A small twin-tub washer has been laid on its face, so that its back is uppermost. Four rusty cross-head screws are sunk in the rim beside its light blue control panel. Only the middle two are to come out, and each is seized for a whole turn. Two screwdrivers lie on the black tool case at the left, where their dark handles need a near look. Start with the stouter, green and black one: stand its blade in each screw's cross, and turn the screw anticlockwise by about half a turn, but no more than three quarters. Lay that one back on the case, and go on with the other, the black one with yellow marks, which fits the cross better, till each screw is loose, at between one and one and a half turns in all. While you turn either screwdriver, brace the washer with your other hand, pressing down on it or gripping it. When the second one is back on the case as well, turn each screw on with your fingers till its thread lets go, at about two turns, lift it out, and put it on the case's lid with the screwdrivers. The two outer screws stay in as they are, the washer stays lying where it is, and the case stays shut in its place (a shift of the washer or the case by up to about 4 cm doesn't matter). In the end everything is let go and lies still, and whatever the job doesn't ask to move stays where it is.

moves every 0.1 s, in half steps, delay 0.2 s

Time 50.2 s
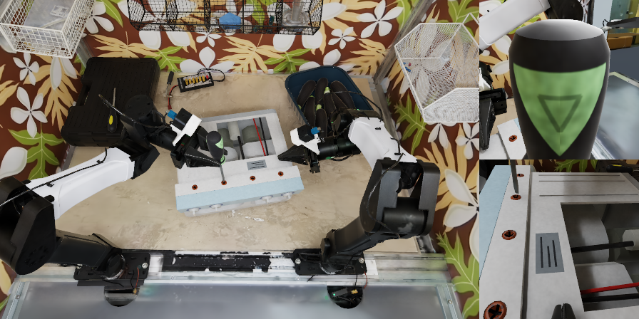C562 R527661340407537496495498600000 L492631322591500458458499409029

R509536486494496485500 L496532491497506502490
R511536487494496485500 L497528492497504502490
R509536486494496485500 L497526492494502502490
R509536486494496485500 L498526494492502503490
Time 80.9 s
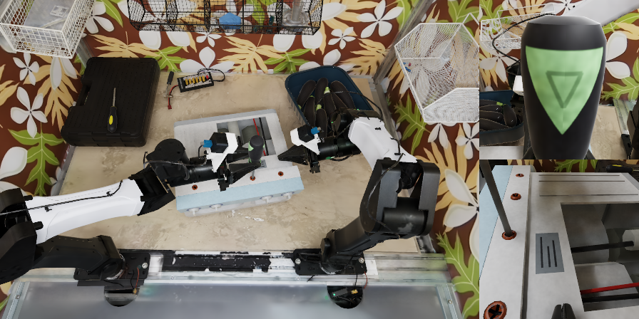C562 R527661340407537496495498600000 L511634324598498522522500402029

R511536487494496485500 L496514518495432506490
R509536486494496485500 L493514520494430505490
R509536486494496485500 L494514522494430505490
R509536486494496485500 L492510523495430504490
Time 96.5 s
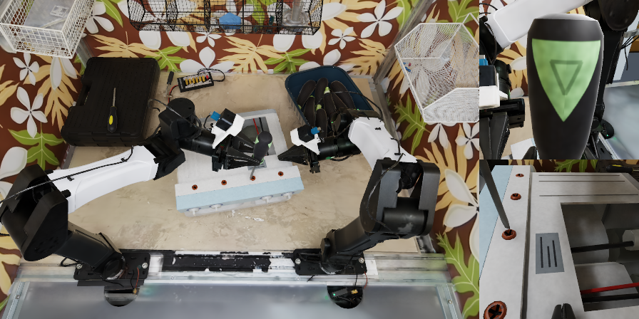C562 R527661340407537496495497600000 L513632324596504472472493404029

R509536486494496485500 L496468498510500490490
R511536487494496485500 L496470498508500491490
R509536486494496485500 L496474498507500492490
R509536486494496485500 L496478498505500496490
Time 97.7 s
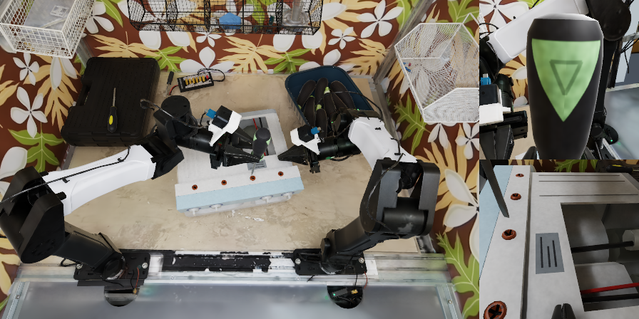C562 R527661340407537496495497600000 L512627324596501472472498404029

R509536486494496485500
R509536486494496485500
R511536487494496485500 L504508499
R509536486494496485500 L507516500
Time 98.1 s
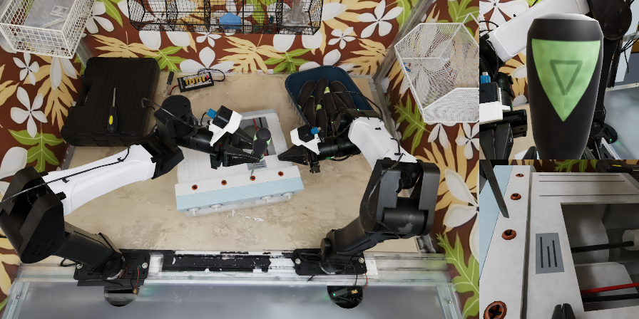C562 R527661340407537496495497600000 L512628324596501472472497404029

R509536486494496485500 L506518498
R511536487494496485500 L504522499502502499490
R509536486494496485500 L504526499500504500490
R509536486494496485500 L504530499
R509536486494496485500 L503538498497508502490
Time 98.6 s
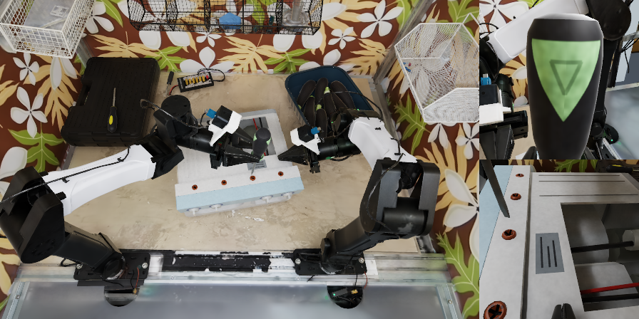C562 R527661340407537496495497600000 L512627323596501472472499404029

R511536487494496485500 L503542498497508502490
R509536486494496485500 L500546497497508502490
R509536486494496485500 L500548497497508502490
R509536486494496485500 L500548497495510504490
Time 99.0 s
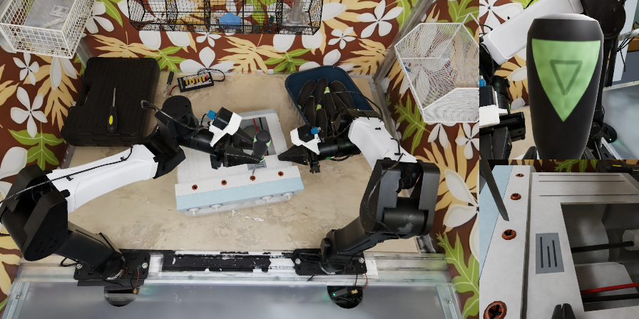C562 R527661340407537496495497600000 L512628323595500469469500405029

R511536487494496485500 L500546497495512504490
R509536486494496485500 L500540497495508504490
R509536486494496485500 L499534498495506504490
R509536486494496485500 L499528498
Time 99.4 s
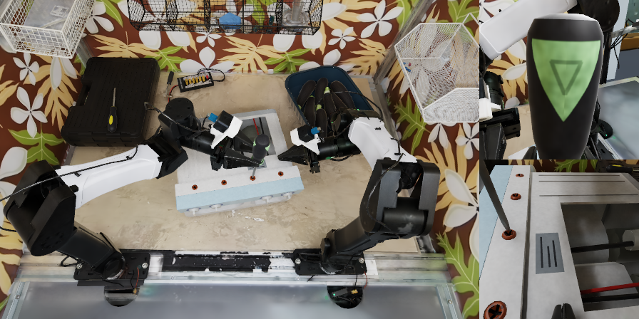C562 R527661340407537496495497600000 L512631323594500465465500406029

R509536486494496485500 L500528500495502504490
R511536487494496485500 L501530502495500504490
R509536486494496485500 L501530502495500504490
R509536486494496485500 L501528502494500505490
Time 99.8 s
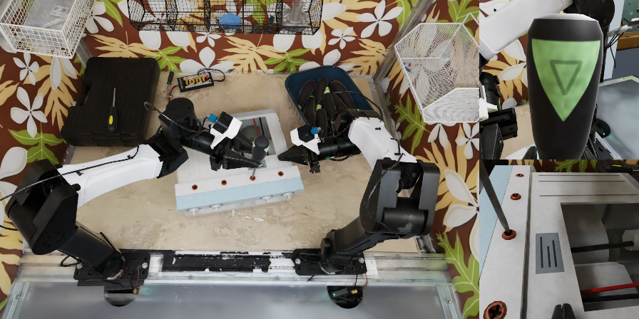C562 R527661340407537496495497600000 L512631322593500463463501407029

R509536486494496485500 L501520502494500505490
R509536486494496485500 L500514500495500504490
R511536487494496485500 L500514500494500505490
R511536487494496485500 L501514502494500505490
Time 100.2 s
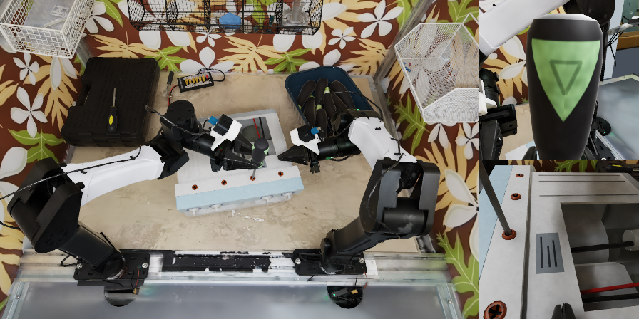C562 R527661340407537496495497600000 L512633322593500463463501407029

R509536486494496485500 L501512502494500505490
R509536486494496485500 L501512502494500505490
R509536486494496485500 L501512502494500505490
R509536486494496485500 L500512500495500504490
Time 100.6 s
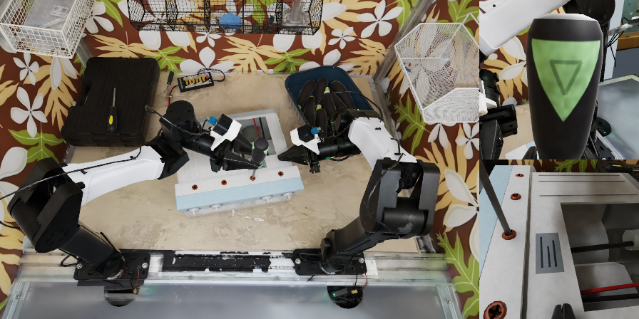C562 R527661340407537496495497600000 L512633322593499463463501407029

R511536487494496485500 L500512500495500504490
R509536486494496485500 L500512500496500505490
R511536487494496485500 L502512499496500505490
R511536487494496485500 L502512499496500505490
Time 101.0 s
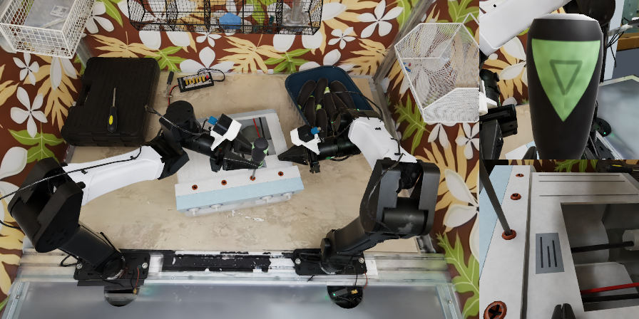C562 R527661340407537496495497600000 L512633322593499463463501407029

R509536486494496485500 L503512500495494504490
R509536486494496485500 L503514500495488504490
R509536486494496485500 L504514502495478504490
R509536486494496485500 L505514506496470505490
R511536487494496485500 L505514511495454506490
R511536487494496485500 L506514515495444506490
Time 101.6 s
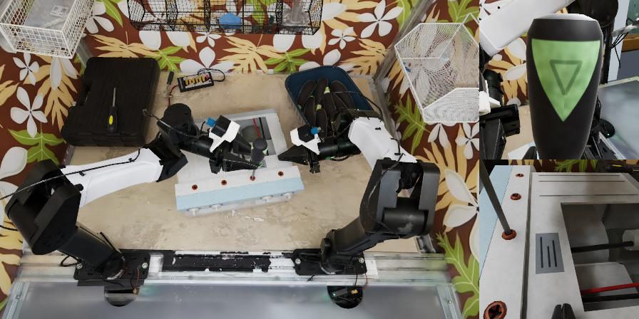C562 R527661340407537496495497600000 L512633322595498468468502405029

R509536486494496485500 L505514516495434506490
R509536486494496485500 L505512521495430506490
R509536486494496485500 L505512524495428506490
R511536487494496485500 L503512525495426506490
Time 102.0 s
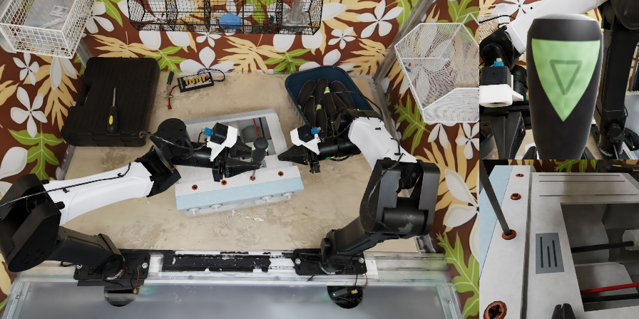C562 R527661340407537496495497600000 L512633323600498493493501400029

R511536487494496485500 L502514526495426506490
R509536486494496485500 L499514526495426506490
R509536486494496485500 L496514528496426505490
R509536486494496485500 L493514528496424505490
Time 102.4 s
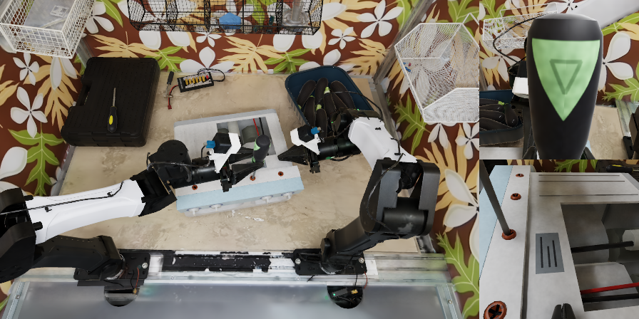C562 R527661340407537496495497600000 L513633324597499526526500403029

R511536487494496485500 L487512527496424505490
R509536486494496485500 L487512527496424505490
R509536486494496485500 L486512528498424507490
R511536487494496485500 L485512526496424505490
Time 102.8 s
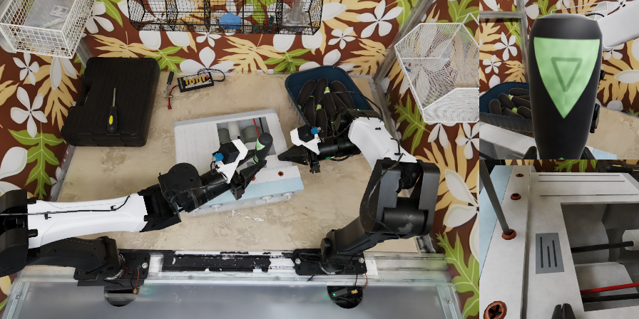C562 R527661340407537496495497600000 L513633325583498556556500417029

R509536486494496485500 L481510524496424505490
R511536487494496485500 L478510524496424505490
R509536486494496485500 L477510522496424505490
R509536486494496485500 L475508521498424504490
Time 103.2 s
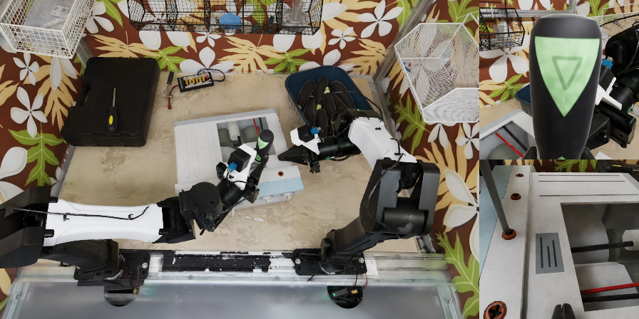C562 R527661340407537496495497600000 L513633327559499581581500441029

R511536487494496485500 L478508514498444504490
R511536487494496485500 L482506509500466503490
R509536486494496485500 L488502507500494503490
R511536487494496485500 L494496505500512503490
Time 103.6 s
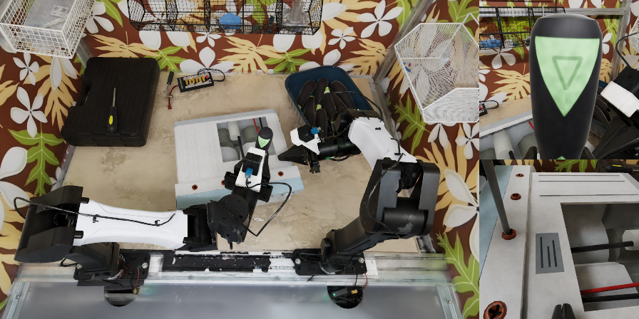C562 R527661340407537496495497600000 L512633328532500595595501468029

R509536486494496485500 L495478504499516506490
R509536486494496485500 L495460504499516506490
R511536487494496485500 L495444504501510504490
R511536487494496485500 L492428503
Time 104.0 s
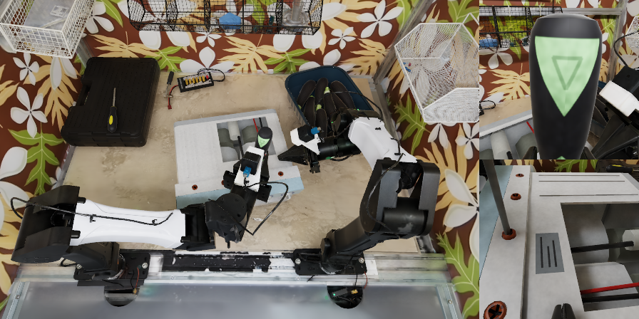C562 R527661340407537496495497600000 L513633328537501593593501463029

R509536486494496485500 L490428500
R509536486494496485500 L486428501503498490490
R509536486494496485500 L482428499503496488490
R509536486494496485500 L482426499505496486490
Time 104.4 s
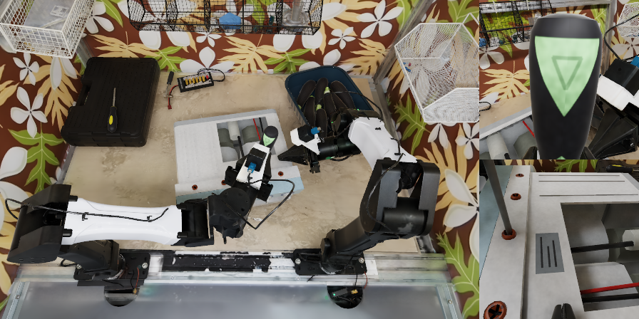C562 R527661340407537496495497600000 L514634329541505591591506459029

R511536487494496485500 L480426497505496486490
R511536487494496485500 L479426498505496486490
R511536487494496485500 L480428500507496485490
R509536486494496485500 L477430502505494484490
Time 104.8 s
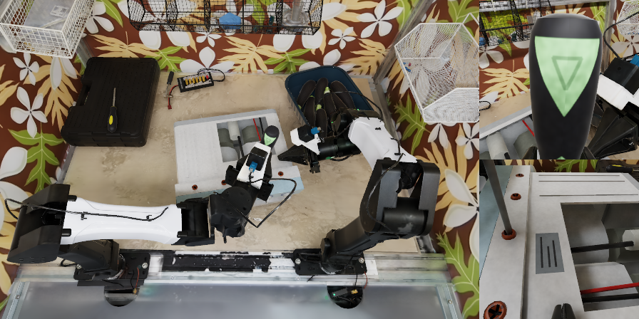C562 R527661340407537496495497600000 L514634329541506591591507459029

R509536486494496485500 L477430502507492482490
R511536487494496485500 L480436503505492484490
R511536487494496485500 L491464502503496488490
R511536487494496485500 L506494501501500494490
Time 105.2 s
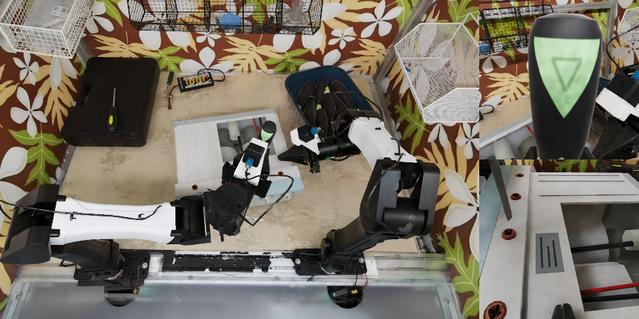C562 R527661340407537496495497600000 L512627329540504592592505460029

R509536486494496485500 L510510500
R511536487494496485500 L512512499
R511536487494496485500 L512514499
R509536486494496485500 L510514497
